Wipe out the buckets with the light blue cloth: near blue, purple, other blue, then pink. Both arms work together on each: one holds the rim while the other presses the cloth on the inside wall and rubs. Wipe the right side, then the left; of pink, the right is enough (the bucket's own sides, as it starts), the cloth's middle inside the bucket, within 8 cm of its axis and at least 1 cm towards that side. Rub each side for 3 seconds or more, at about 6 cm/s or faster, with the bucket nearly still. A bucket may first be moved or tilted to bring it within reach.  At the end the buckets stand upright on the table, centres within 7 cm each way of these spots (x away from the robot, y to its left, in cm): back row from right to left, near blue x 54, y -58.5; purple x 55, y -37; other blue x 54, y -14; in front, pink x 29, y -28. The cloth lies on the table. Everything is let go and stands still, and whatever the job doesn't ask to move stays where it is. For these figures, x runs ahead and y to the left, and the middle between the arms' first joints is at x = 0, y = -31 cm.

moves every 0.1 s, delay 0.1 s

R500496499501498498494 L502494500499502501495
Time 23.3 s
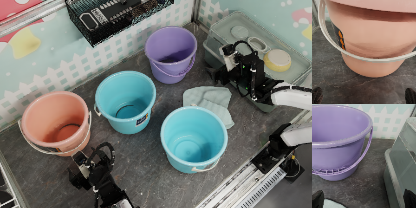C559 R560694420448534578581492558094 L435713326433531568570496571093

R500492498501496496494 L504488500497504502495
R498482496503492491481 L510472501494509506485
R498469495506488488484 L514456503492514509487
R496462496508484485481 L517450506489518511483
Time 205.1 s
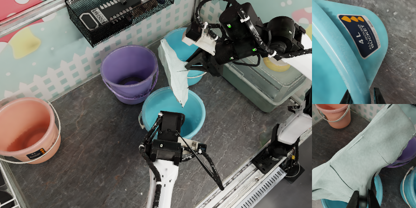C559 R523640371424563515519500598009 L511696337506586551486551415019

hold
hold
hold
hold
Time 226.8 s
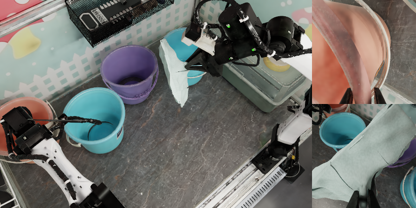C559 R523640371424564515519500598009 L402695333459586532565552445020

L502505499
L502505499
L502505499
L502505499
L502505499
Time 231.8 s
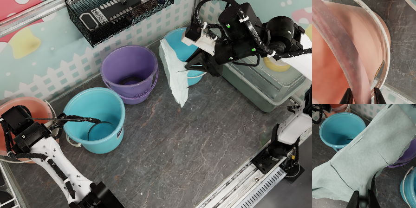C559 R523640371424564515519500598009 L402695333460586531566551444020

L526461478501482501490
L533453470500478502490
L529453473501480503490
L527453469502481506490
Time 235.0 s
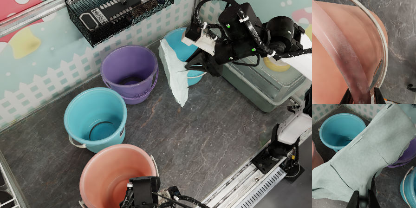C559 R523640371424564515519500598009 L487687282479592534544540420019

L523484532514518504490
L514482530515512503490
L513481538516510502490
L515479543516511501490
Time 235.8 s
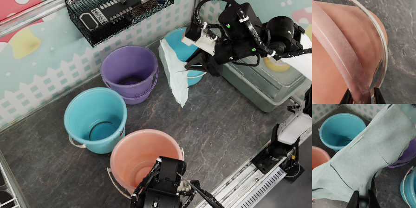C559 R523640371424564515519500598009 L500691296487593535517537409019

L523472550517511498490
L524472551517510498490
L523474549517509498490
L522476546517508497490
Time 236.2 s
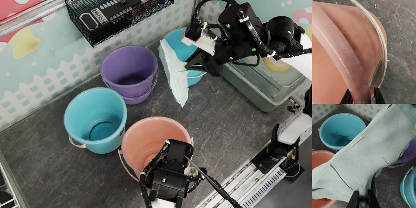C559 R523640371424564515519500598009 L506692308491592537509538408019

R498501493500499500493 L519477541516506497490
R495502486500497500493 L518478538515506497490
R491507475499495499493 L516480532514505498490
R487511465499493498493 L513483526514504498490
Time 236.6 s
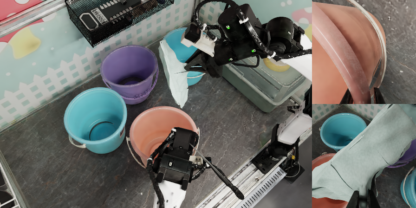C559 R522640369424564514517499599009 L511694317493591540506540409019

R488511469499495499493 L510483520513504498490
R490518474499496499493 L507485515512503498490
R491526479499498498493 L505487513512503499490
R494521484 L505487511511502499490
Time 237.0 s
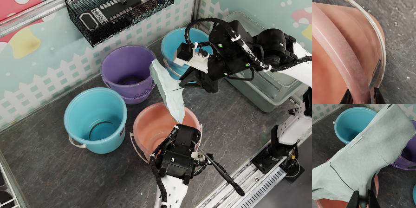C559 R518645358426566507509500600009 L512695320494591542505542409019

R498520489500499501493 L504488509510502499490
R501522496500501502493 L503489507509502499490
R503527498500501501493 L503490507509502499490
R500530499500501499493 L503492506509502499490
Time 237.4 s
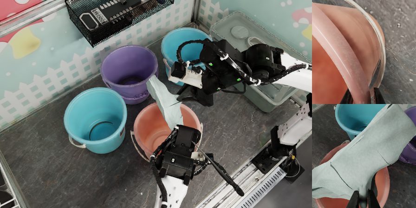C559 R517657354430571504506500600009 L513695322495590543504544410019

R498531499500501498493 L503494506508502499490
R498530499500501498493 L503495506508501499490
R499533499500501495493 L503495505507501499490
R499535500500501493493 L503496505506501499490
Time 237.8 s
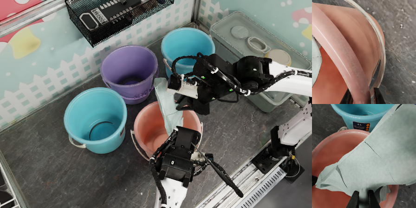C559 R518671354435576504507501600009 L513696322495589546504546412019

R499530500500501493493 L503496503505501499490
R499537500499503488493 L502496502505501499490
R500544500499504483493 L502496502504501499490
R504547500499507479493 L502496501504501499490
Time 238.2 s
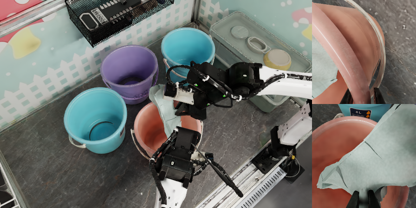C559 R517680353441581503507501600009 L513696323495588548504548412019

R510546503501510476493 L503496501504502500490
R510528503501509482493 L504496501504502500490
R514522506502511482493 L503496500503502500490
R516520506502512482493 L502496500503501500490
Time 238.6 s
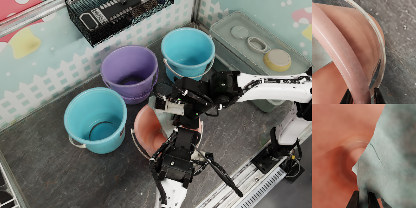C559 R517693351457590504510500599009 L513696323495588548504548412019

R516520506503511482493 L502495500503501500490
R518522507503511482493 L502496500503501500490
R519521508503510482493 L502495500503501500490
R519518509504510484493 L502495500503501500490
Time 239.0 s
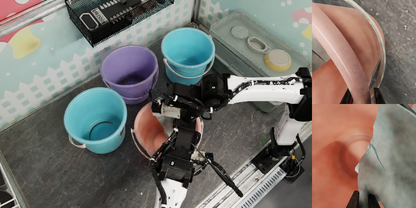C559 R517696350467594506516500599009 L513696323495588548504548413019

R518516510504509485493 L501495499503501500490
R518515510505509486493 L501495498
R517514510504508486493 L501496498
R518515509505508485493 L501495498
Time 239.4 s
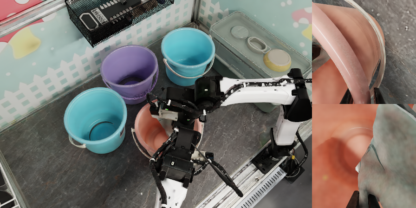C559 R518700350475597507521498598009 L513696324496587549504549413019

R518513510504507486493 L500495498
R518510510505506488493 L500495498
R519508510504505489493 L500496498
R520508510504504489493 L500495498
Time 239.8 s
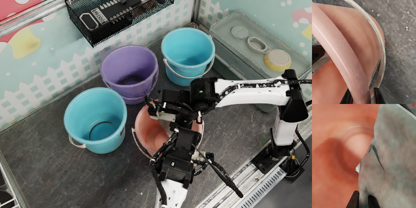C559 R518702350479597508524498597009 L514696324496587549503549413019

R519508510505504490493 L499495499
R518508510505504490493 L499495499
R517507510504503491493 L499495500
R516507509504503491493 L499495500
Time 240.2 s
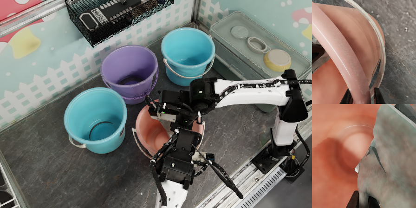C559 R519702350481598509526496597009 L514696323496587550503550413019

R515506508503502493493 L498495501
R513505508503502494493 L497495501
R511505508503501494493 L497496501
R511505508503501494493 L497496501
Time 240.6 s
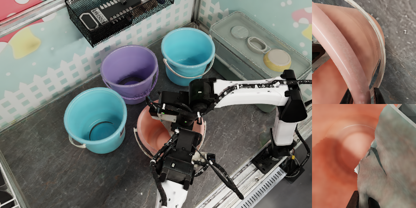C559 R520702350483598509526496596009 L515696323498587550503550413019

R511505508503501495493 L497496501
R511505508503501495493 L496496501
R511505508503501495493 L496496501
R502499514502501497493 L497496501
R494493521501501498493 L497496501
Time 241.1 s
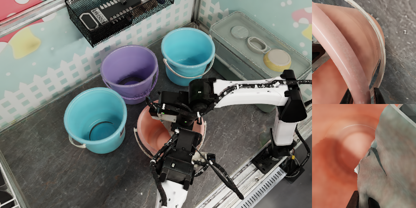C559 R520702350484598509526495596009 L515696323498587550503550413019

R496481520 L497496501
R501471518 L497497500
R511472505 L498499497
R517475492 L498502495497501502490
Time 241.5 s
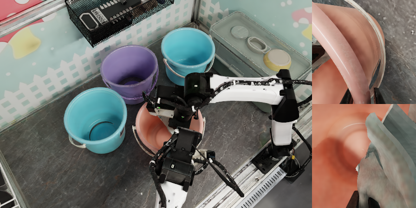C559 R519698352487599508527495596009 L515694325498584554505554416019

R515492482 L498506494495501502490
R512501475502500503493 L497505496496501502490
R506513486501501504493 L498501501
R500521500500502504493 L498497507
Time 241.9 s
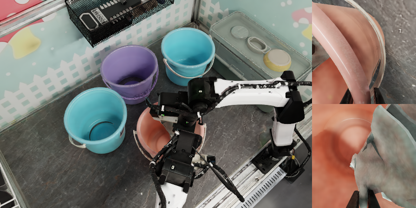C559 R522698347488599511525492596009 L515696321498588548502548412019

R495516515498502503493 L498497509503498501490
R492508525498501502493 L498497508503498500490
R493491528 L498497508503498500490
R492481527 L498497503
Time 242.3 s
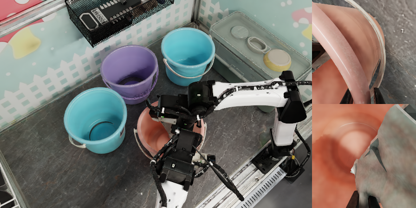C559 R520702350485598511528494596009 L515696323498587549502549413019

R501473515 L500496499
R511468505 L502499494
R516477490 L502502490497502499490
R516486478 L502503490497502499490
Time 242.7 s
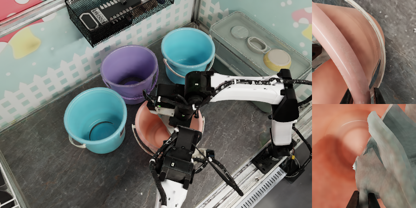C559 R519697353487599510527494596009 L514694326496585553504553415019

R512501477 L501502492
R507513480500501503493 L501499498
R500519499499502504493 L500497504
R495519512498501504493 L498497507504498500490
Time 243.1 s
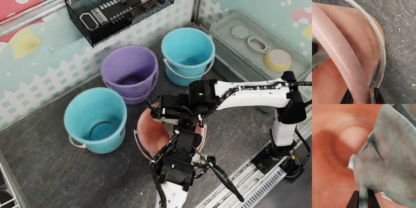C559 R522700347488599512526491596009 L515696321498588547501547412019

R492505521498500503493 L498497508504498500490
R491494529 L498497507503498500490
R496480526 L498497505
R501472521
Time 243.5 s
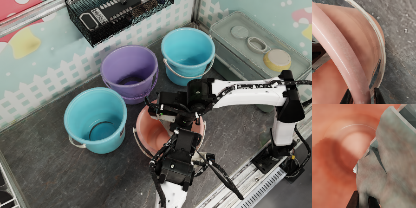C559 R519702350484598510528494596009 L514695323498586550503550414019

R512474505 L502502495
R517475492 L502504491495502500490
R515489481 L502505490495502501490
R513498473 L501503493496501501490
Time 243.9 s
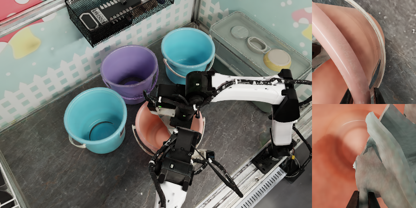C559 R519697352487599509527494596009 L514694325497584554504554416019

R508511484501501503493
R502521496500502503493 L501497505
R495517511498502503493 L499497506503499500490
R493510521497501503493 L499497507503499500490
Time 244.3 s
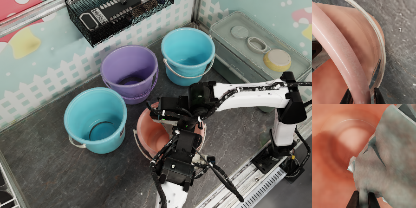C559 R521702348487598513526491596009 L515696321498588548501548412019

R494494526497500501493 L499497507503499500490
R492484529 L500497506
R499475520 L500497502
R508470510 L502500497
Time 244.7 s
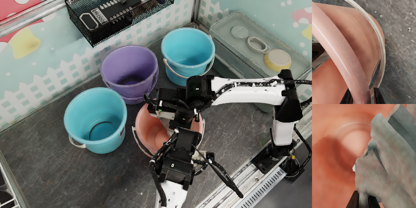C559 R518700352485598509528495596009 L514694325496585552504552415019

R515478494 L503503493497502499490
R517484481 L503504492496502499490
R513500477 L502504493497502499490
R508511478501501503493 L501501497
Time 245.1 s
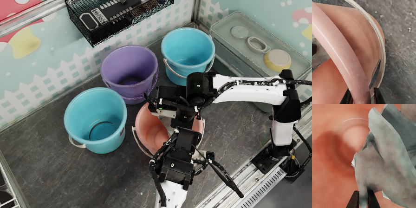C559 R521697350488599510526493596009 L514695323497587550503550413019

R501518495500502504493 L501498503
R496521508498502504493 L499497505503499500490
R493508518497500503493 L499497506503498500490
R491497527497500502493 L499497506503498500490
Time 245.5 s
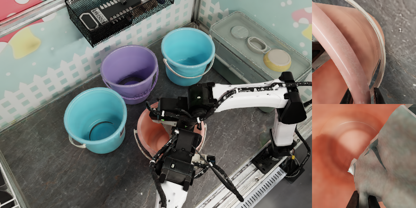C559 R520703348486598512527492596009 L515696322498588548502548412019

R495483527 L499497505503499500490
R498474523 L499499502
R508474508 L500502497
R515474495 L501505492496501501490
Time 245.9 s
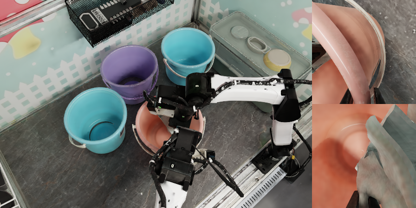C559 R519698353486599509528495596009 L514693326497584554504554416019

R511462494502496508493 L500507490495501501490
R506446497502494517493 L500506491495501501490
R501430502503493525493 L499504496
R495422504503492530493 L500503497
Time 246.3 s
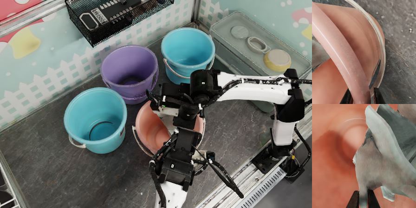C559 R522692351484598509525495597009 L514694324497585552504552415019

R488420505503491533493 L501502498
R483421506502491535493 L503501500
R481423502502489535493 L505497507503501498490
R480423495501486535493 L505497508504501498490
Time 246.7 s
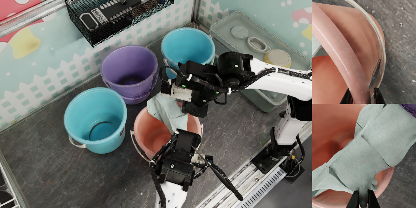C559 R523673355463592513522496597009 L513696321494588547503548412019

R480420490501484536493 L504497508504501498490
R480417488500483537493 L504497508504501498490
R483432487499485531493 L504497508504501498490
R486448485499487524493 L504497507503500498490
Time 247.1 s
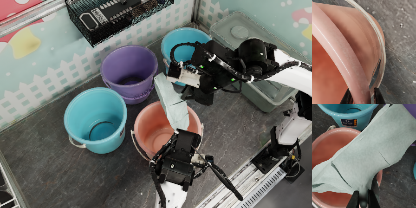C559 R521660357445583514518496598009 L513696321495588548503548412019

R488463484498488518493 L502497506
R489469484498489515493 L501497504
R489470485498490515493 L500498503
R489470486498491515493 L500498502
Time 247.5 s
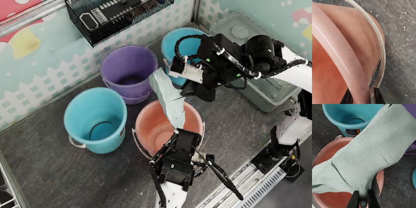C559 R520654357438578511514497599009 L514695323497587550503550413019

R491471487498492514493
R493475489498494512493
R494483492499496508493
R495493496499498504493
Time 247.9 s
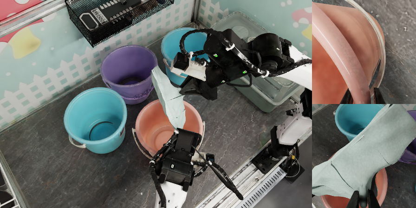C559 R519648354430571507509499600009 L514695323497587550503550413019

R496500498
R498504499
R499504500
R499505501
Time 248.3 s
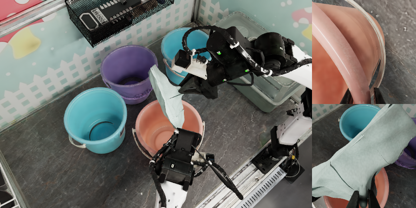C559 R518646353427568505507500600009 L514695323497587550503550413019

R499505501
R499504501
R499504501
R499504501
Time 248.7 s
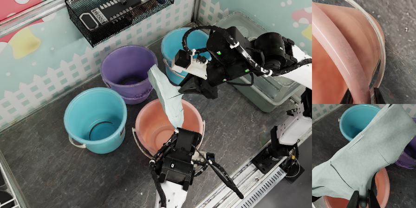C559 R518646353427568505507500600009 L514695323497586550503550414019

R499504501
R500504501
R500502501
hold
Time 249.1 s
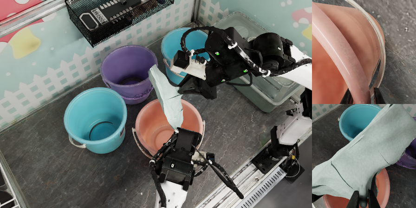C559 R517646354428569505507500600009 L514695323497587550503550414019

hold
hold
hold
hold
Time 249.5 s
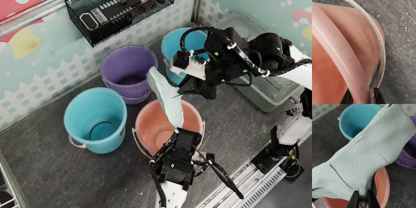C559 R517647354428569505507500600009 L514695323497587550503550413019

hold
hold
hold
hold
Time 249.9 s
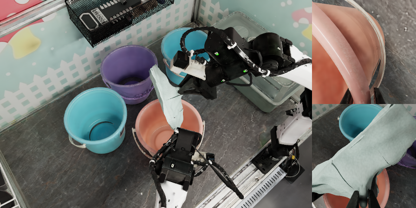C559 R517647354428569505507500600009 L514695323497587550503550413019

hold
hold
hold
hold
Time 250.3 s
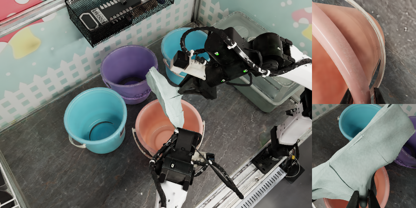C559 R517646354428569505507500600009 L514695323497587550503550413019

hold
hold
hold
hold
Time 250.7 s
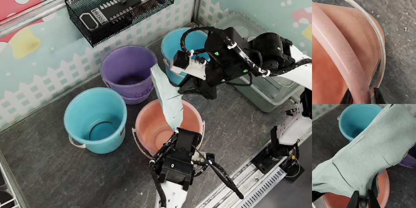C559 R517646354428569505507500600009 L514695323497587550503550413019

hold
hold
hold
hold
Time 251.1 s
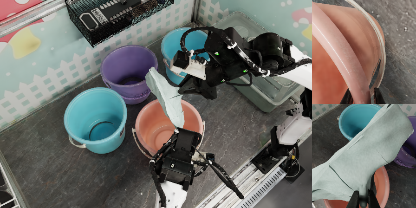C559 R517646354428569505507500600009 L514695323497587550503550413019

hold
hold
hold
hold
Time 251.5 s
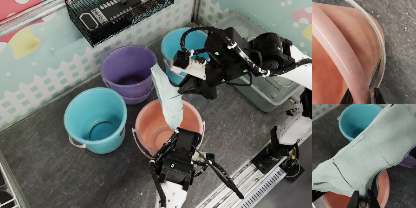C559 R517646354428569505507500600009 L514695323497587550503550413019

hold
hold
hold
hold
